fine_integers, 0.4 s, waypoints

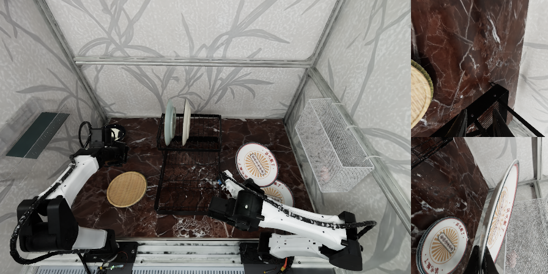R 188 -225 247, 86 -31 -41, 25 -45 86, 5. L 372 295 152, 60 -14 -78, 77 -15 62, 30. Camera -128 -59 883, 64 0 -77, 1 -100 1
18759,-22459,24738,19395,9112,9739,503,37199,29492,15242,19792,16197,5383,3003

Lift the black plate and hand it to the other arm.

19454,-27014,16211,22192,5593,3769,0,46752,38629,10986,17624,19732,6732,2900
